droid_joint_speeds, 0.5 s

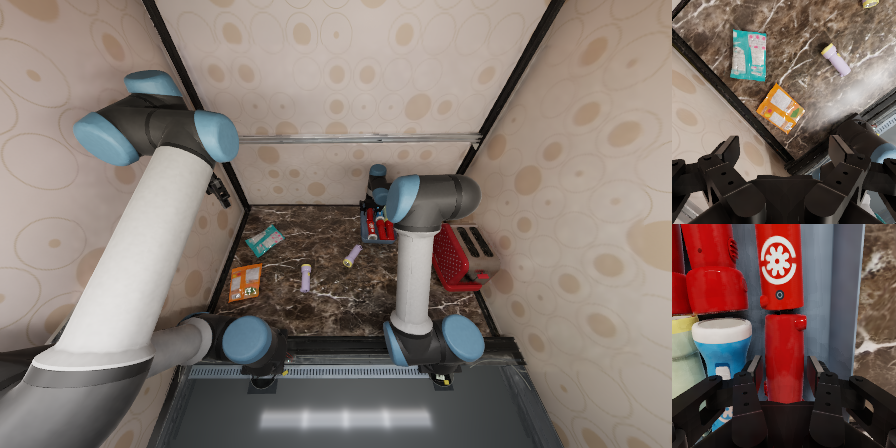R joints -178 -52 91 -128 -90 187, 659 -144 33, -1 0 -100, 9 100 0, 42. L joints -188 -113 93 -70 -90 33, 319 396 468, 0 0 -100, -65 -76 0, 85. Camera -127 56 884, 64 -1 -77, -1 -100 0

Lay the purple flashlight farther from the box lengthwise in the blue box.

[0.00, -0.08, -0.04, 0.12, 0.00, 0.00, 0.50, 0.00, 0.00, 0.00, 0.00, 0.00, 0.00, 0.00]
